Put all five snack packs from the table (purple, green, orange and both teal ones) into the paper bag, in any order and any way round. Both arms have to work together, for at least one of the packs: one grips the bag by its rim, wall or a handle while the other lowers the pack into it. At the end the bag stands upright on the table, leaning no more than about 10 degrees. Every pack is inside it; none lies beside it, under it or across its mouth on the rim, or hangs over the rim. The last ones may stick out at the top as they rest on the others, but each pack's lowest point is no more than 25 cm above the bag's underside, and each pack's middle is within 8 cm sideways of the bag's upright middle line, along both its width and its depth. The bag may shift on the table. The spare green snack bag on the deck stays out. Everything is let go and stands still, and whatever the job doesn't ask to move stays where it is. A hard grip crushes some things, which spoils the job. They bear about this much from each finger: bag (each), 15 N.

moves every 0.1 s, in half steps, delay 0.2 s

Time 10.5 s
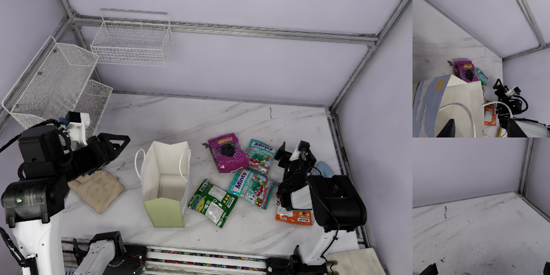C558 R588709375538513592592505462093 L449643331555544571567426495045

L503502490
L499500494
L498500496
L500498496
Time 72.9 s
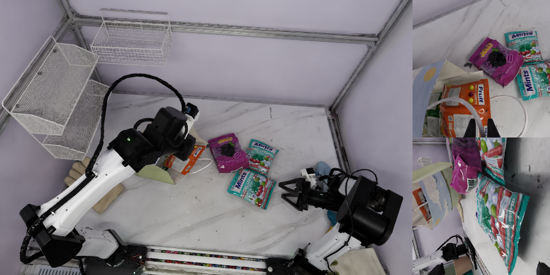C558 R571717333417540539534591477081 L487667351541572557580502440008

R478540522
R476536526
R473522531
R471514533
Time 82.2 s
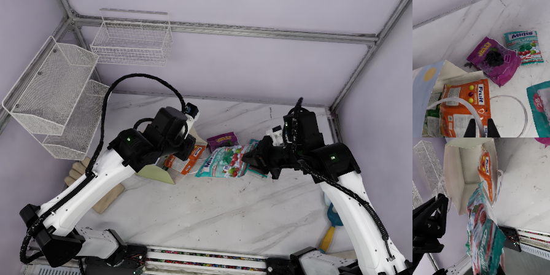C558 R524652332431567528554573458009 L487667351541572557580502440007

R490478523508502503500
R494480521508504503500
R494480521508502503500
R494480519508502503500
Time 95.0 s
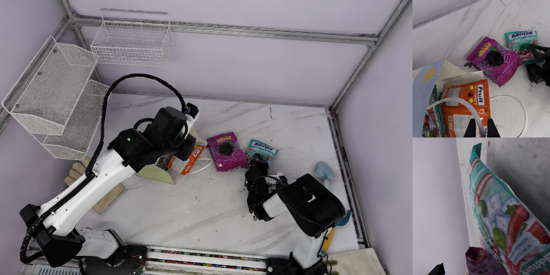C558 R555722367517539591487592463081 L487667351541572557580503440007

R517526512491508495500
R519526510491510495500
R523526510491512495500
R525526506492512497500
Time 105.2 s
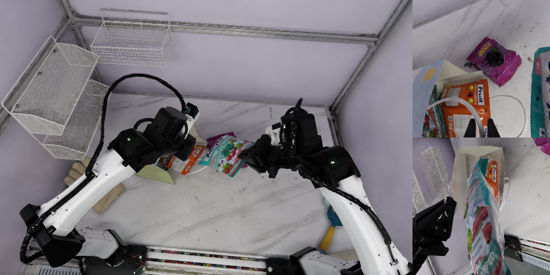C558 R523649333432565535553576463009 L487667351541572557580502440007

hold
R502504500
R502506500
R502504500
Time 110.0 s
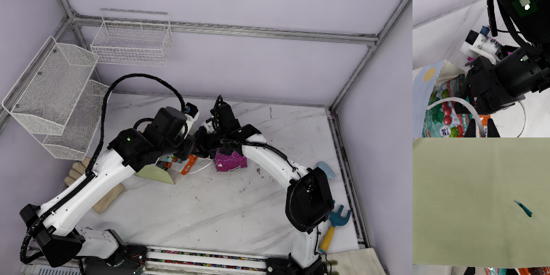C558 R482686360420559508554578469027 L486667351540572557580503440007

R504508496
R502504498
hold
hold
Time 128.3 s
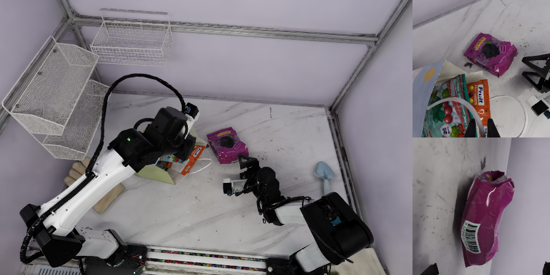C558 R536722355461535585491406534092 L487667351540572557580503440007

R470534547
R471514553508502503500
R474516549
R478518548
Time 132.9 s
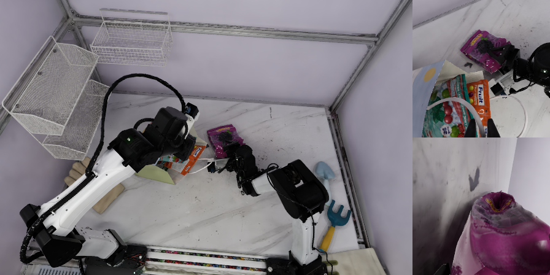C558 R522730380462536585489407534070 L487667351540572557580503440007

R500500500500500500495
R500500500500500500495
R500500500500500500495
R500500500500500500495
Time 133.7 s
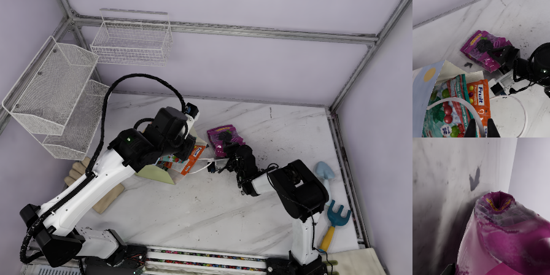C558 R522730380462536585489407534061 L487667351540572557580503440007

hold
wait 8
R510454495500494498500
R519408490498488496500
R532370477497478494500
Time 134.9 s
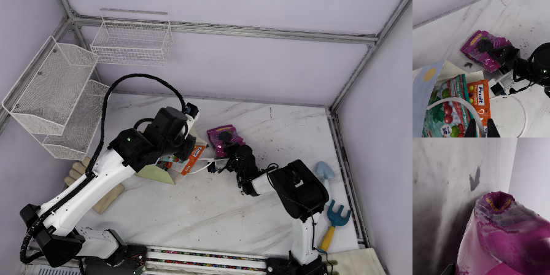C558 R523730379462537585488407535060 L487667351540572557580503440007

R535360463499470494500
R533384441493462491500
R529414425485458487500
R520428412479458488500
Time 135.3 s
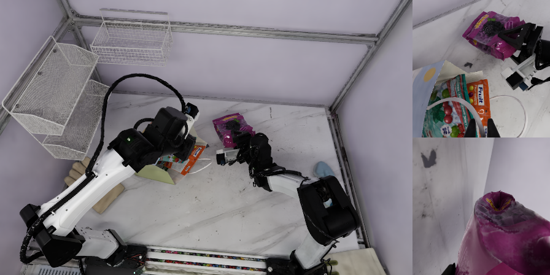C558 R530706378457533584486406530060 L487667351540572557580503440007

R515426404479462492500
R499422398479466494500
R486418395478468496500
R470424392476470496500
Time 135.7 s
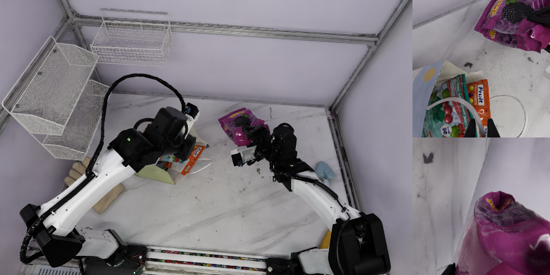C558 R537687368447537577478407530060 L487667351540572557580503440007

R460430389475470494500
R451446380475470492500
R440454371475466490500
R447470378477466492500
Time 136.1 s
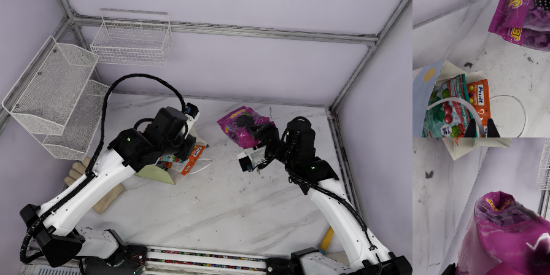C558 R535667352439541568473409530060 L487667351541572557580503440007

R458482393481470492500
R465494409483474492500
R469502429485478491500
R471504442489480493500
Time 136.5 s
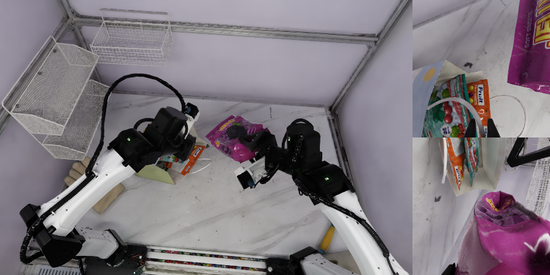C558 R529659335431546556465411531060 L487667351541572557580503440007

R472504454491484495500
R472506460494486497500
R475502466496488496500
R480500474496490498500
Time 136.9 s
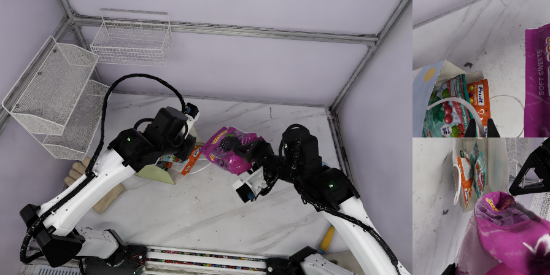C558 R525658327428550548460413531060 L487667351541572557580503440007

R482498478496492498500
R482498482498492498500
R482498482498492498500
R482498482498492500500
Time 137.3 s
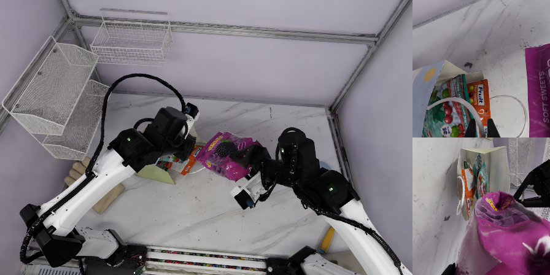C558 R523658324427551545458414530060 L487667351541572557580503440007

R484498483498494500500
R487498487
R489500493
R492502497
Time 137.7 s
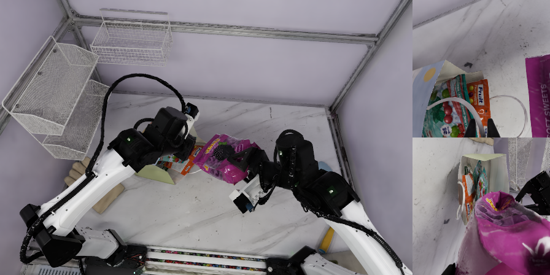C558 R522658322426551544457414528060 L487667351541572557580503440007

R492502497
R490502497
R492502497
R494502501
R496504502
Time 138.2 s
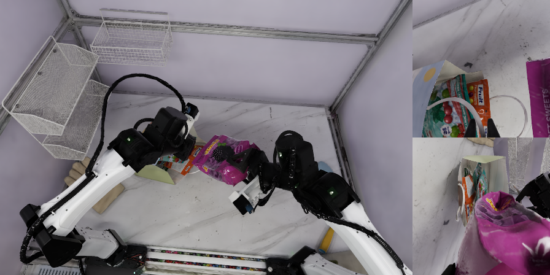C558 R521658321426551543457414528060 L487667351541572557580503440007

R496504502
R496504500
hold
hold
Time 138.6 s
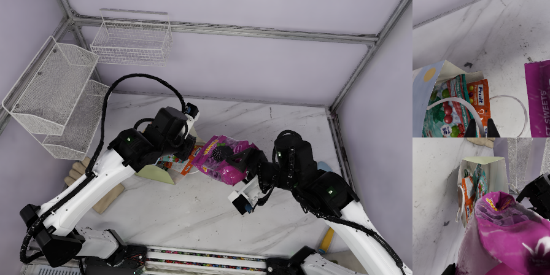C558 R521658321426552543457414529060 L487667351541572557580503440007

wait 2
R479516514500494498500
R458534526498490496500
R449542533500488496500
R441542538502488500500
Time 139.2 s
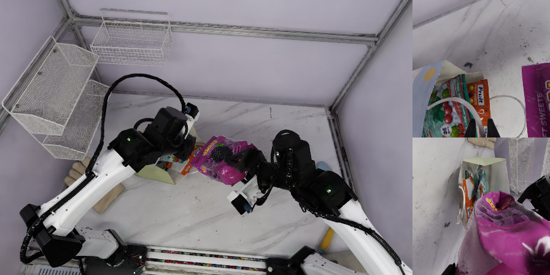C558 R519660322426554540455416530060 L487667351541572557580503440007

R439540540506490503500
R441540536506492503500
R441546536506494503500
R447540535507496505500
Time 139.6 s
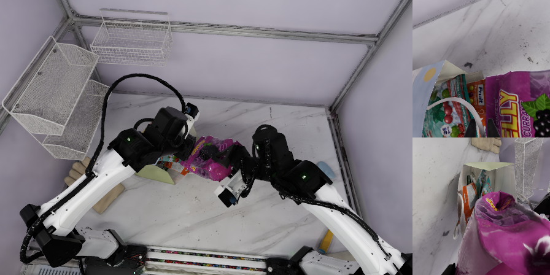C558 R511666327425555537453417529060 L487667351541572557580503440007

R455534536507500505500
R465526531507502505500
R470522527507502505500
R476520522507502505500
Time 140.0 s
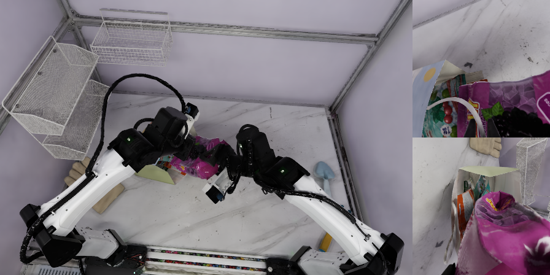C558 R502672332423554535453416527060 L487667351541572557580503440007

R480520520505502506500
R482522518504502504500
R483522516
R483522514504502504500
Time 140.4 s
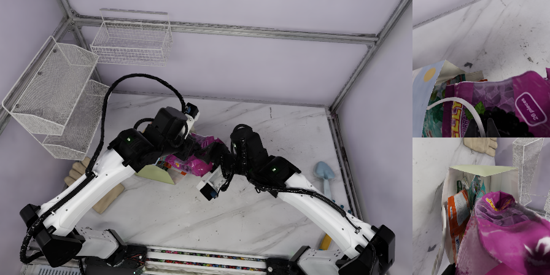C558 R499673334422551536456414525060 L487667351541572557580503440007

R485522513
R489522513
R493518511502502502514
R497516508502502502512
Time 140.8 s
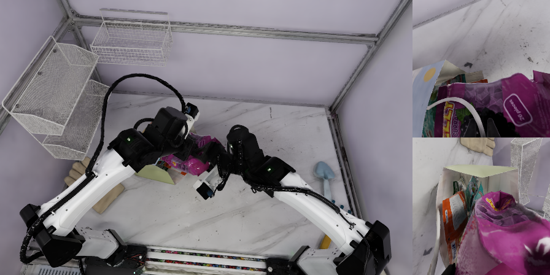C558 R496675336421549537457413524060 L487667351541572557580503440007

R500518504500502500507
R502524502
R504530500495502494500
R506530499495502494500
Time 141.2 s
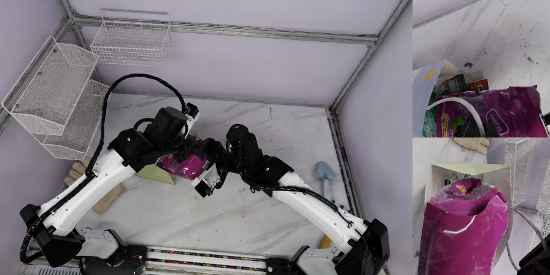C558 R495673337420546538459411522073 L487667351541572557580503440007

R504530500495502494500
R504522500496502496500
R502512500
R500506502
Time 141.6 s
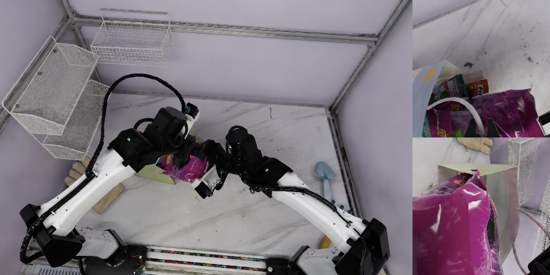C558 R496676337421548538458412523073 L487667351541572557580503440007

R500504502
hold
R521486490
R542470478
R561452464
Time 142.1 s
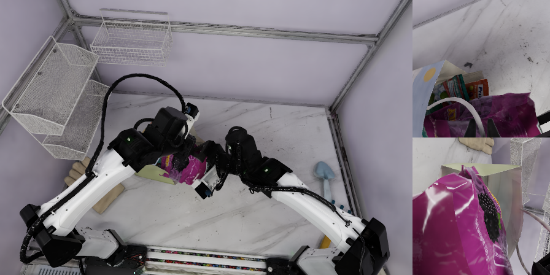C558 R496676337421548538458412524073 L487667351541572557580503440007

R572434453
R566438456
R574440455498496500495 L510476497495500494500
R584436456496496502495 L520450494491500487500
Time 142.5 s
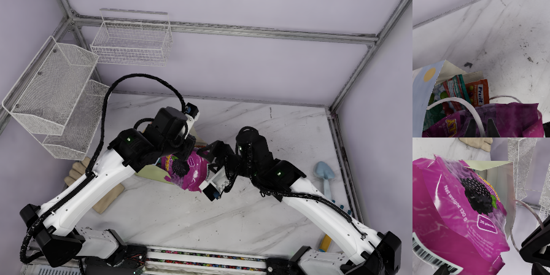C558 R504670332422547540459412524073 L487667351541572557580503440007

R596442469497502508495 L527432489486500481500
R594452479497504516495 L531420485488500477500
R581470486497504516495 L527426483490500479500
R574494493496504518495 L534436479490500481500
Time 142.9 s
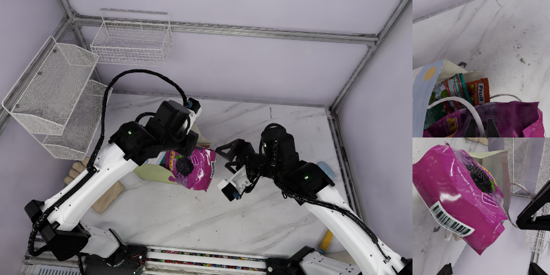C558 R516663331423546544462411527066 L490662350544573552580495440007

R570510498496504520495 L544446474490500481500
R575510503498506524495 L552448471490500479500
R573498503505506528495 L555452469492500479500
R571490504509506527495 L557452469492498477500
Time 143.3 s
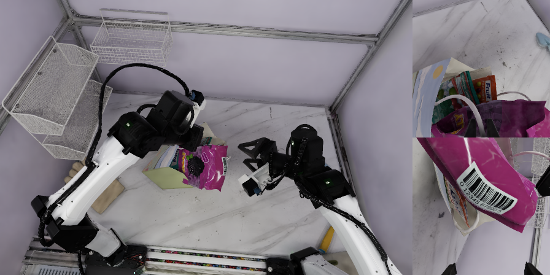C558 R533664335424540552475409534059 L497655346550573546579483441007

R568488502509504529495 L561454468494498476500
R566490502509504527495 L562458470496496476500
R566494502507506528495 L560464472498496476500
R564496500504506526495 L558466475500494478500
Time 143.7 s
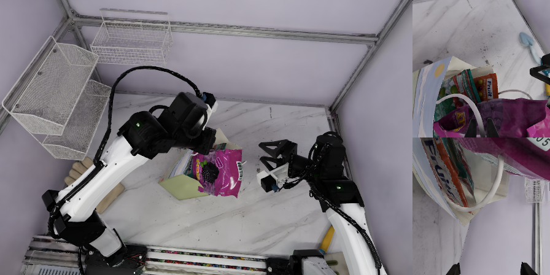C558 R545667338426532560488407534053 L505653341555573541577475442006

R564494496504506526495 L554468481500494478500
R560492494504504524495 L551470489500494478500
R549494491504502522495 L546470494500494478500
R537496491504498518495 L542472496500494478500
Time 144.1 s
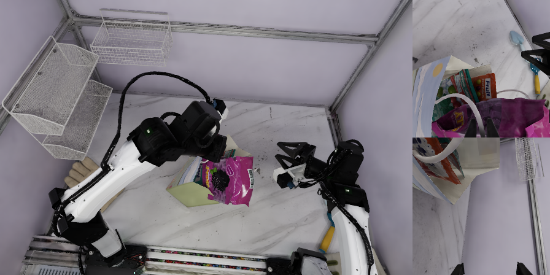C558 R559670341431522568504406534045 L512653335557572539577471442007

R523496490501496514495 L538470497502494478500
R509494489501494510495 L530480501500496476500
R499492488501494508495 L525488506500496476500
R495494488501494506495 L519492506500498478500
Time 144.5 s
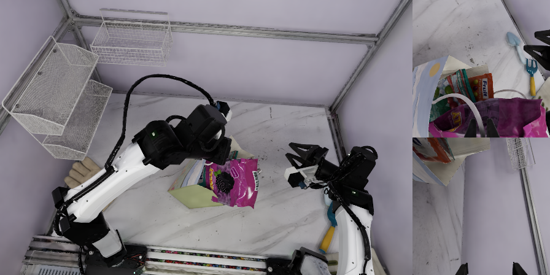C558 R565670342432517571510406533039 L515653334558571540577468444007

R495496488501494506495 L513496505498500482500
R495496488499494506495 L507500507499500486500
R495496488499496506495 L503504510497500488500
R497498490 L501510510497500488500
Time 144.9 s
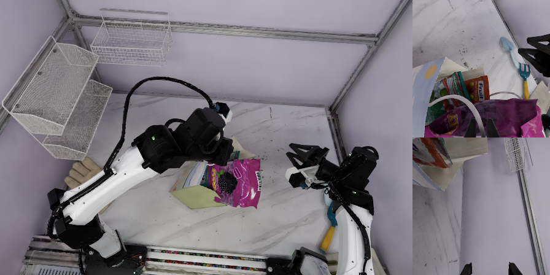C558 R565669342430516570511406532031 L516653334563567540575463444007

R497498492 L501514510495500490500
R497496494 L503514508495500494500
R498496496 L505514508
L507516505
